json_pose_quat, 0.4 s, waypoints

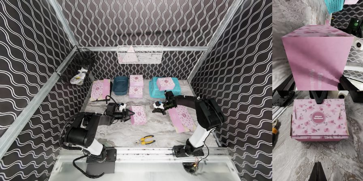R 283 -94 81, -12 86 -50, 99 14 -1, 0. L 261 91 75, 13 -93 -35, 6 -34 94, 69. Camera -60 72 799, 63 -3 -78, -5 -100 0
{"right": {"position": [0.283, -0.094, 0.081], "rotation": [0.379, -0.571, -0.651, -0.326], "gripper": 0.000}, "left": {"position": [0.261, 0.091, 0.075], "rotation": [0.570, 0.818, 0.062, 0.038], "gripper": 0.069}}

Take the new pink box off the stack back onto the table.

{"left": {"position": [0.260, 0.092, 0.075], "rotation": [0.569, 0.819, 0.064, 0.033], "gripper": 0.066}}
